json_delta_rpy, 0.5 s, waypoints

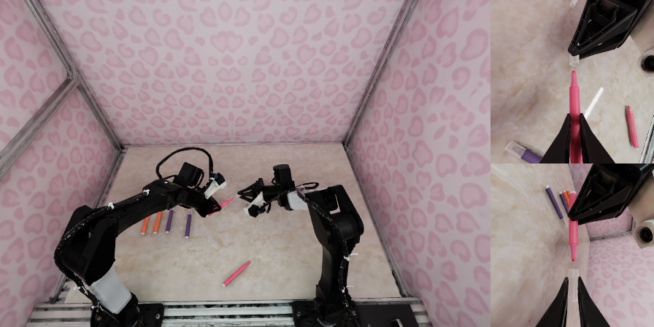R 389 -47 96, 17 93 -33, 37 25 90, 14. L 331 44 102, 18 -57 -80, -77 -59 24, 14. Camera -114 -58 881, 64 0 -77, -2 -100 -1

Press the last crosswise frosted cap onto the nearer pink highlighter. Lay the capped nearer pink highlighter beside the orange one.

{"right": {"position": {"x": -1.3, "y": 3.2, "z": 0.3}, "rotation": {"roll": 0.0, "pitch": -0.2, "yaw": 0.1}, "grip": 0.10}, "left": {"grip": 0.09}}
